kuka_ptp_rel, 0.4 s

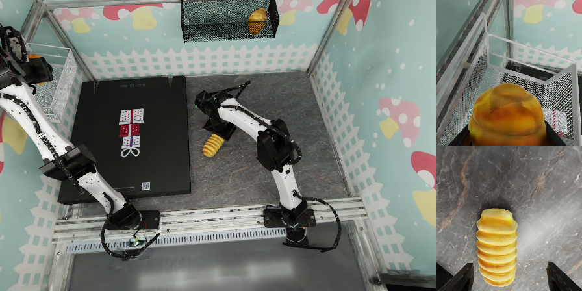R joints 41 125 109 -72 9 73, 342 -40 88, 12 -10 -99, -54 -84 2, 71. L joints 36 111 149 -78 15 18, 389 541 409, 74 24 -63, 26 -96 -6, 59. Camera -166 -7 965, 46 -2 -89, -2 -100 1

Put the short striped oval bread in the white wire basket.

R: GRIP(71.9)
L: PTP_REL {A1 0.12, A2 0.89, A3 0.30, A4 -1.40, A5 -0.16, A6 0.83}
L: GRIP(52.7)
